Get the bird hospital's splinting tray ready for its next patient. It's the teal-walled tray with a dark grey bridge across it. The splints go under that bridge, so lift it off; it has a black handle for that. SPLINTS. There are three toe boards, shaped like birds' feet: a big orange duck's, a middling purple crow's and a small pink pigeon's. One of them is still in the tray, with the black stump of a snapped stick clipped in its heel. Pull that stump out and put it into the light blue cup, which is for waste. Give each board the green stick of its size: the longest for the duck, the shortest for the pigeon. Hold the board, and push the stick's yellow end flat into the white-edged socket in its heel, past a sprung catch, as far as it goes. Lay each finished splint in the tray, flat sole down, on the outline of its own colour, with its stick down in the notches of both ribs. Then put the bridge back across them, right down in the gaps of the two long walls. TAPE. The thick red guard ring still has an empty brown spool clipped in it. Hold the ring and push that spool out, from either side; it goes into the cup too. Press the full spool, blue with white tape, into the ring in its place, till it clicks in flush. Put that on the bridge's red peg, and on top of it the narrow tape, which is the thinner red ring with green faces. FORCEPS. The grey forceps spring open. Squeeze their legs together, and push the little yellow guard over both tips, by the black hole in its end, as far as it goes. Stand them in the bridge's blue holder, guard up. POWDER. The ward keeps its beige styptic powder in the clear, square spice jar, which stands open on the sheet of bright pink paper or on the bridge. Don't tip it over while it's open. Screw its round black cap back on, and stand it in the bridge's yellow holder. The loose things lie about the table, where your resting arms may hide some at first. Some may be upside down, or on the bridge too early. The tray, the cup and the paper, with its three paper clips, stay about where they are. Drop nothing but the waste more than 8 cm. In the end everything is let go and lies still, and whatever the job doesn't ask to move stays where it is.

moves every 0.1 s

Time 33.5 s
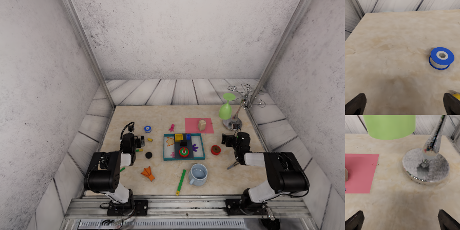C548 R600700387505545589600496497095 L439704385487549586599507511095

R496500499499498499500 L499500497498501501500
R493499499498496499500 L497500494497503501500
R484498498497490497478 L494500485492507503480
R475494498496485495478 L492498478489510504480
R465489498495479494468 L490498470485513505469
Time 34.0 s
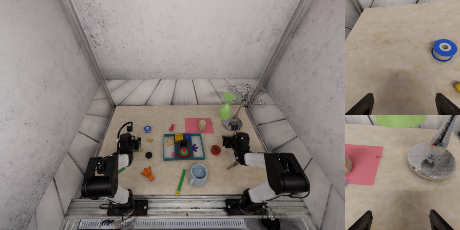C548 R596702385499551586600493505069 L436703380489555583599511506071

R459486499495476493478 L492503465481517506479
R457487498494475492478 L494507462478519506473
R457491495492474492489 L495506462478521506483
R457493493491474492494 L496505462478521506491
R458493491491473492500 L496505460477522506500
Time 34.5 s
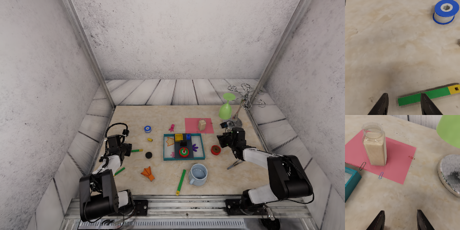C548 R581698384479559578592486535042 L430704367496573569597518486039

R457493490491473492500 L497504459477522505500
R457493490491473492500 L496502458478522505500
R457494489491473492500 L496501457478522504500
R458497488490473492500 L497501457478521504500
R459502487488474492500 L497500457478521504500
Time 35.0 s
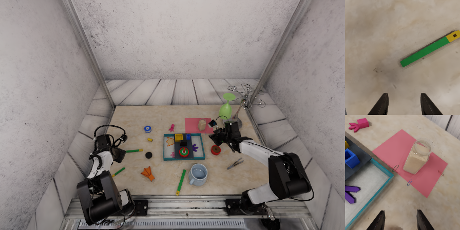C548 R566694383463568564575481564042 L424705354502588547590519461039

R460504486487474492500 L497501456478521504500
R460503485488474492500 L495502454477521504500
R461501484488473492500 L492503453476520504500
R461501483488473492500 L491502453476519504500
R461501482487473492500 L491501453476519505500
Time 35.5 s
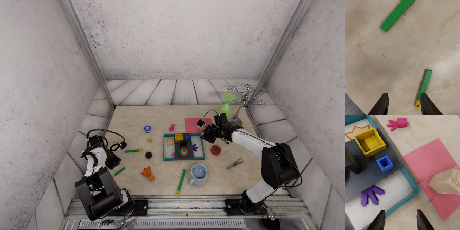C548 R551692382454578542549483585042 L419705340503597523578512439039

R462502481487473491500 L492499455478518504500
R462502479487473491500 L492498458479517504500
R466502479487475492500 L495498466483513502500
R471503479487478493500 L498498475487510501500
R477503479488481494500 L500497482490507500500
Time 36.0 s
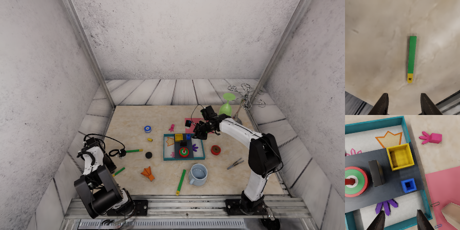C548 R537691380453586521521488597042 L415706329499600504566504425039

R486504481490487496500 L501496487493504499500
R489504482491488496500 L501496491495502499500
R489503484491490497500 L502496493497501498500
R486501487492490497500 L503496493497501498500
R486502487493490498500 L503496494497500498500
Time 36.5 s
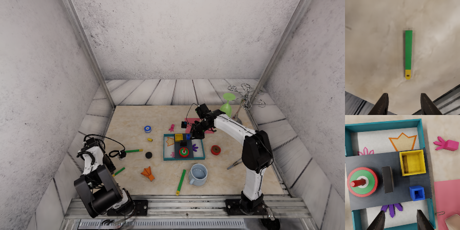C548 R532691378456589511509492599042 L415706328498600501564502423039

R488502486493491498500 L503496494497500498500
R491502487493493499500 L503497495498500498500
R490502488493493499500 L502498496
R489502489493493499500 L502499498
R490502489494494499500
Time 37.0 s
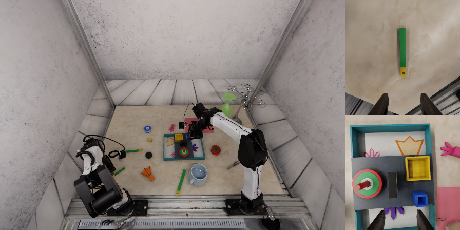C548 R529690377457590506502495600042 L416705326500600499564499423039

R493503489494495499500
R496503489494496500500
R496502491495497500500
R496502492495498501500
R496502492495498501500
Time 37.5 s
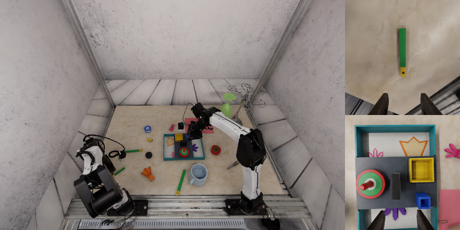C548 R529691376458591502499497600042 L416705326500600499564499423039

R496502493496498501500
R497501495497499500500
R498500497
hold
hold
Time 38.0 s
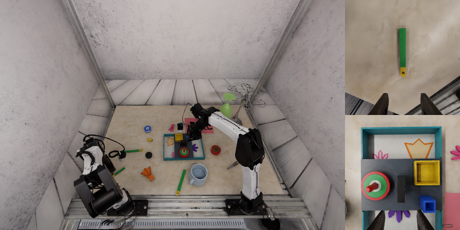C548 R528691374458591499498500600042 L416705326500600499564499423039

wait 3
R499504500 L500504500
R497508500 L499508500
R492517499 L500518500
R489525498 L501526498
R491525497 L503526496
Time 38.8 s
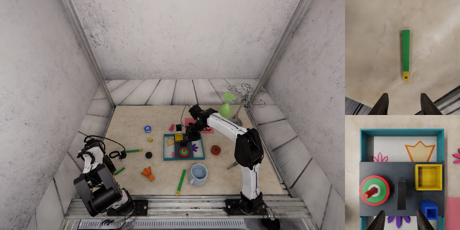C548 R525694373457590499497500600042 L415708327499600500564500423039

R493524499 L502523497
R494519501 L500520499
R494518502 L501520498
R495518501 L502519497
R497515501 L502514496
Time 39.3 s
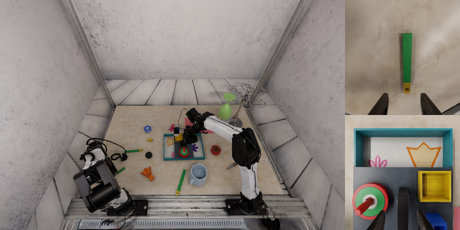C548 R522700373457590498497500600042 L415714327499600500564501423039

R499514500 L502513496
R499513500 L502513496
R499514499 L503515495
R499515499 L504514494
R499514499 L504512494
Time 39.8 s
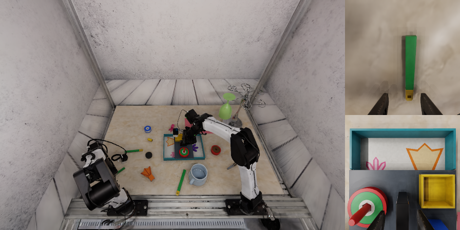C548 R521702373456590499497500600042 L415717328499600501564501423039

R500512500 L504510494
R501510500 L504509494
R502509499 L504508493
R503508499 L504508493
R503508499 L505507493
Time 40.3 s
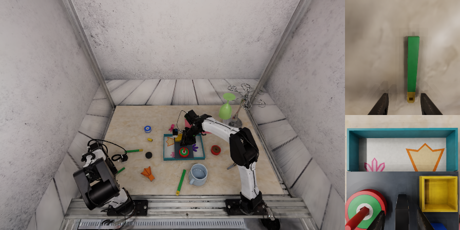C548 R521704373457590499497500600042 L415718328498600501564502423039

R503506499 L505507492
R502504501 L504506493
R502502501501500499460 L502503496499499499461
R501501501501499500460 L500501499500499500461
R501501500500499500481 L500500500500500500485
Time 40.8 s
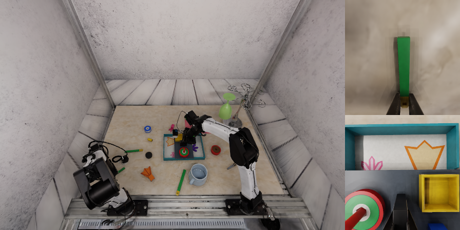C548 R521705374457590500498499600014 L416719326500600499564500423009

R501501498499499500487 L500500500500500500492
R501501498499499500487 L500500500500500500492
R501501498499499500487 L500500500500500500492
R501501498
R501501498
R501501498
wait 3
R501498499 L500496500
R501495499 L500491499
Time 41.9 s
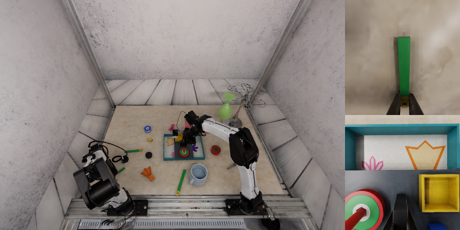C548 R521705374457590500498499600014 L416719326500600499564500423009

R500487500 L502478500
R500480499 L503465501502500500492
R500472499 L514458508507501498492
R500464499 L526459512510502496492
R499463501 L540472513512502493492
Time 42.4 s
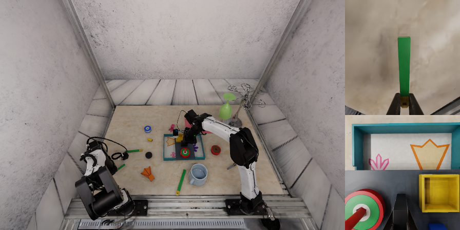C548 R522702372460591495496503600014 L420709328501600506563504422009

R497463504503501502490 L546482515513502491492
R495464507504502503490 L547488516514501490492
R495468507505502503490 L534494510510500492492
R497467506505502504490 L533495513511499492492
R500464505505503504490 L534494518514499493492
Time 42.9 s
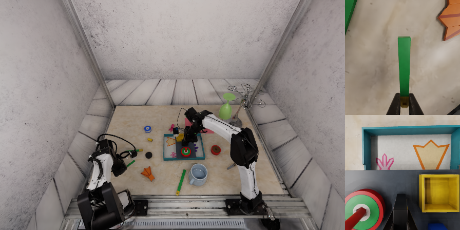C548 R523698370461592493496506600014 L435706332511598519560509420009

R501459505506504504490 L542493521516500492492
R499458507507504505490 L532492519514500494492
R506452504509506505490 L530491521515498493492
R513445502509509506490 L533491523516498492492
R521440499509511506490 L540490524518499491492
